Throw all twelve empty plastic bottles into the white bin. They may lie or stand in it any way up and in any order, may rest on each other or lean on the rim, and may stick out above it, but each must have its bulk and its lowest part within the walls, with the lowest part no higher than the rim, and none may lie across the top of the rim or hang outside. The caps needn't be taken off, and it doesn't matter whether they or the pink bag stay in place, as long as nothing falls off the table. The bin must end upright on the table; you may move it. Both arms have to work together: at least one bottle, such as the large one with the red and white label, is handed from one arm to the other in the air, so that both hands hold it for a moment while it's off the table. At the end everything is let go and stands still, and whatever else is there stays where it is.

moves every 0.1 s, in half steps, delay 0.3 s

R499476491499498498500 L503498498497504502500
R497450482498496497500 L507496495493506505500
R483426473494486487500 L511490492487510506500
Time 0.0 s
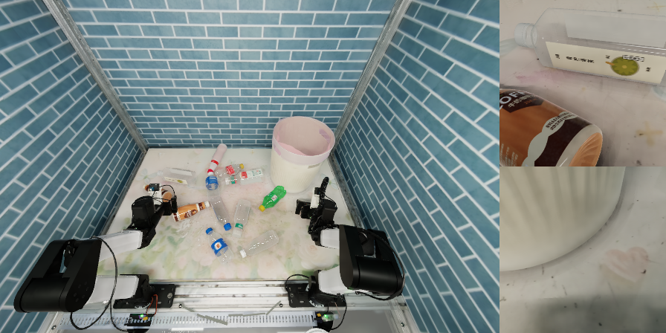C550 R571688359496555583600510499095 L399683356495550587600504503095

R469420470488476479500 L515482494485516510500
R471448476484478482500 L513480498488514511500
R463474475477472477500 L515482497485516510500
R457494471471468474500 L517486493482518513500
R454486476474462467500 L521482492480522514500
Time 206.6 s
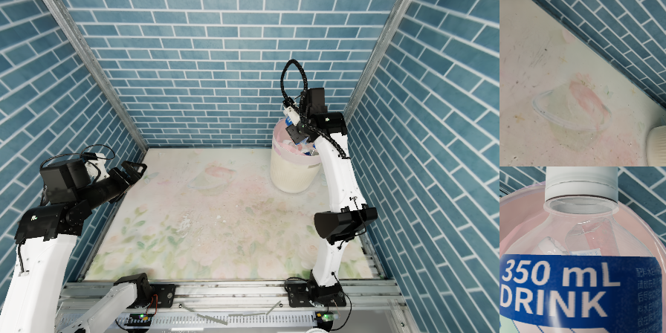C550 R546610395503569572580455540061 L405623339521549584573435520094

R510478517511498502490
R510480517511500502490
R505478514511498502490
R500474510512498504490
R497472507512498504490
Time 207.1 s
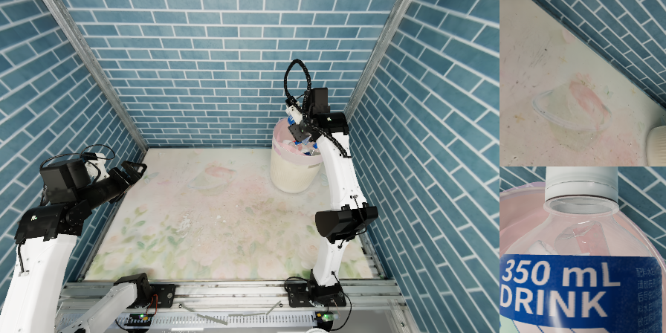C550 R549611398503568573580454539061 L405623339521549584573435520094

R498472504511498502490
R498468504511500502490
R498466504511500502490
R498468501511500502490
R498472501511500502490
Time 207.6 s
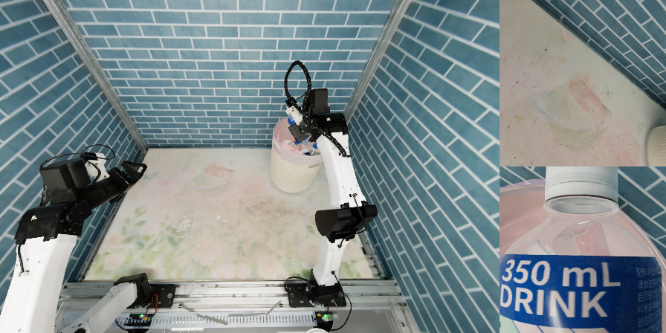C550 R549612399503568573580454540061 L405623339521549584573435520094

R498482501507500503490
R499486496
R500490493
R500492493
R501492494
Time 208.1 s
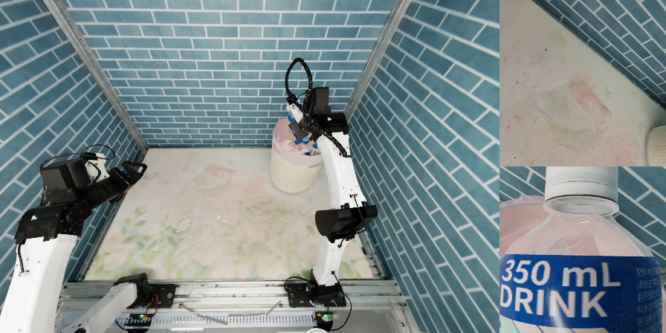C550 R549609400502565576580453538061 L405623339521549584573435520094

R503492493
R501492494
R501492494
R502496496
hold
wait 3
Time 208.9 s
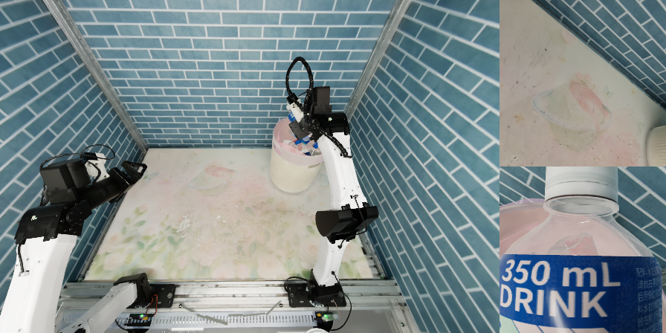C550 R549608399502564577580454537061 L405623339521549584573435520094

hold
R502502499499500498535
R499502498499500498535
R499500498499500498526
hold
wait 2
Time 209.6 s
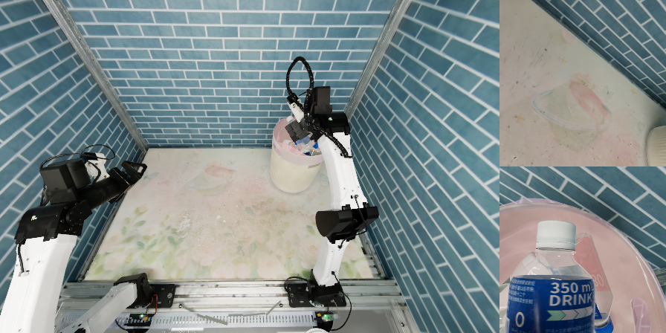C550 R549608399502564577580454537094 L405623339521549584573435520094

R506502481498500501500
R514498461498502504500
R520494434
R524484424502504506500
R522486431503504508500
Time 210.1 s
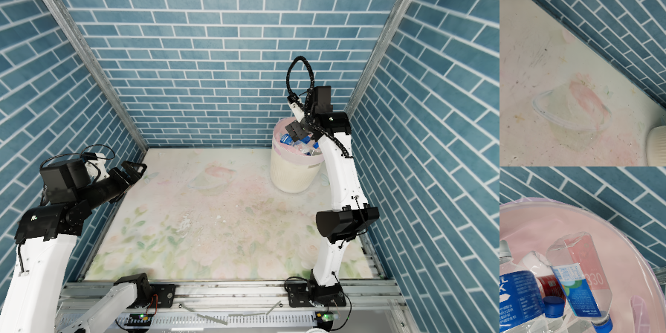C550 R549607397502565576580454538094 L405623339521549584573435520094

R520492434503502508500
R518504436502502506500
R516514440
R516510437
R518508436503500505500
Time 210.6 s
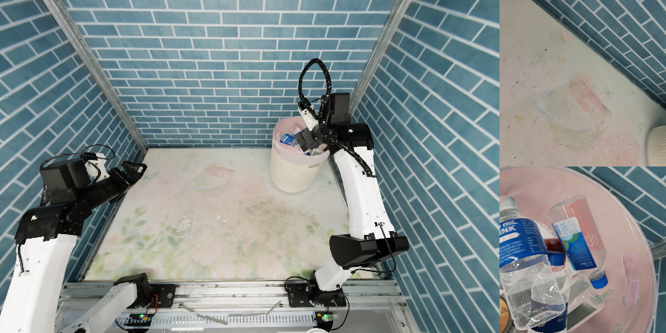C550 R555604379503565576582456535094 L405623339521549584573435520094

R519510440
R516512447
R511512460500498503500
R508518470
R505522477
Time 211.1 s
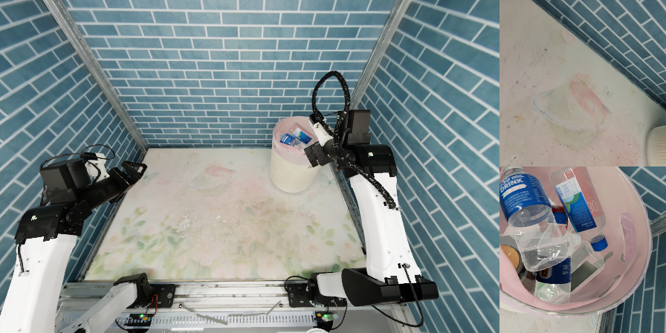C550 R560603364503564577584457533094 L405623339521549584573435520094

R504524482494498502500
R504526485494498502500
R504526488494498502500
R502526489494498502500
R502524489494498502500
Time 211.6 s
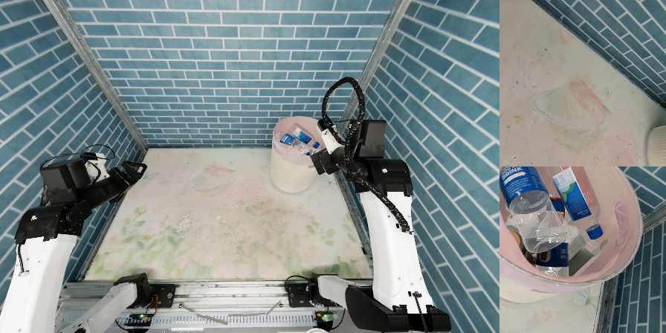C550 R562602356503562578585457531094 L405623339521549584573435520094

R502524489492498503500
R501526492491498501500
R499526498491498501500
R497528502493498500500
R499528506493498500500
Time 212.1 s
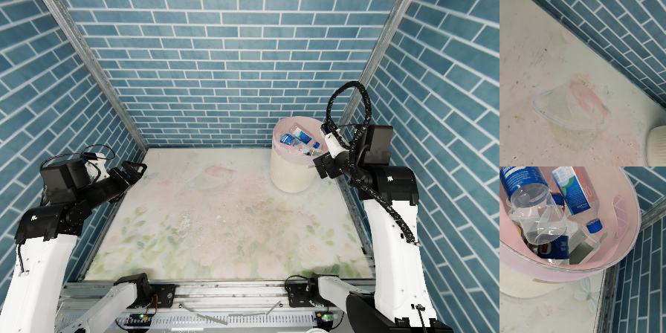C550 R563602353502562579586458530094 L405623339521549584573435520094

R499526506493498500500
R499520508496498501500
R497516507
R499512506
R500504507
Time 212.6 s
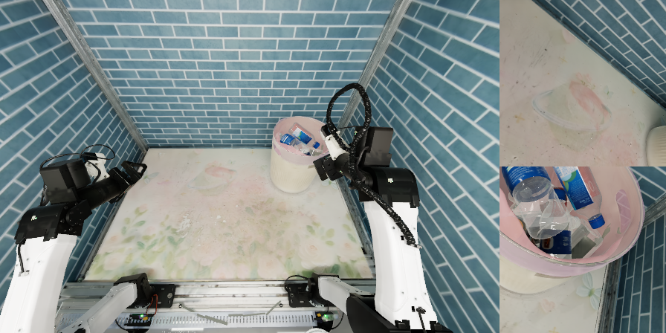C550 R563603352502563578586459531094 L405623339521549584573435520094

R500500507
R499500506
R501500504
R501502504
hold
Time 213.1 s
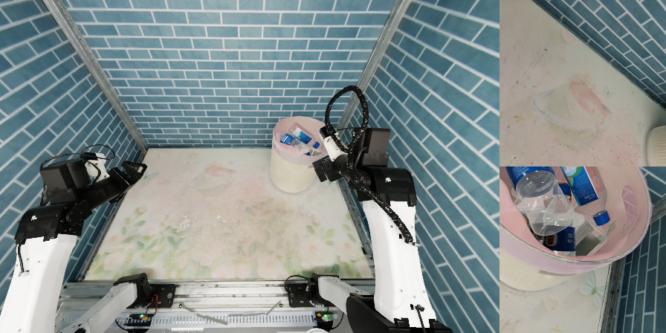C550 R563605352502564577586459532094 L405623339521549584573435520094

hold
hold
hold
hold
hold
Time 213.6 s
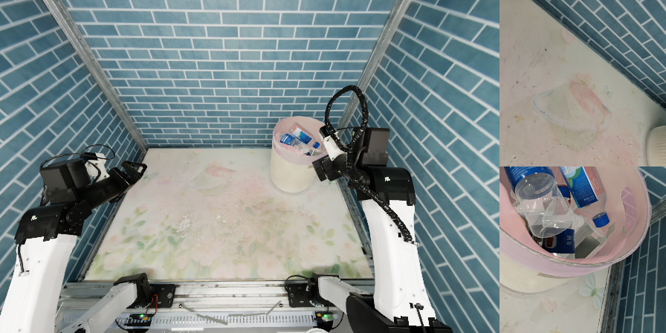C550 R563605353501564577585459532094 L405623339521549584573435520094

hold
hold
hold
hold
hold
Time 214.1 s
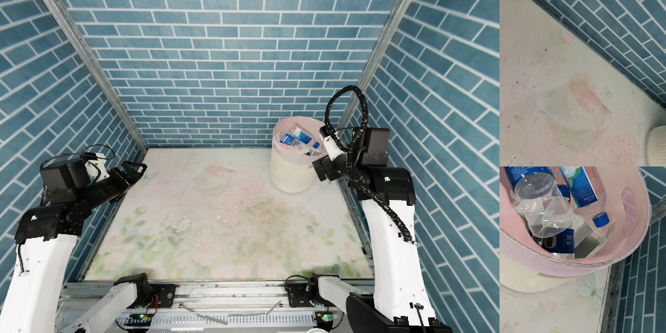C550 R563605353502564577586459532094 L405623339521549584573435520094

hold
hold
hold
hold
hold
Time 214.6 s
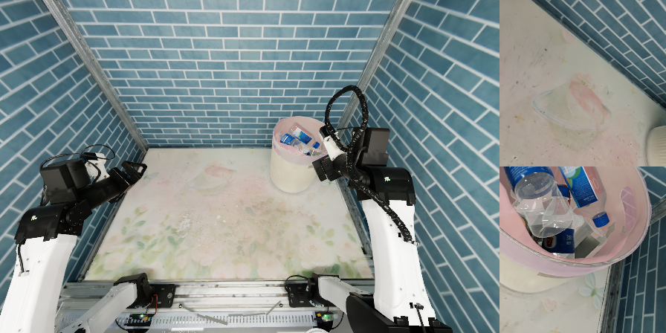C550 R563605353502564577586459532094 L405623339521549584573435520094

done
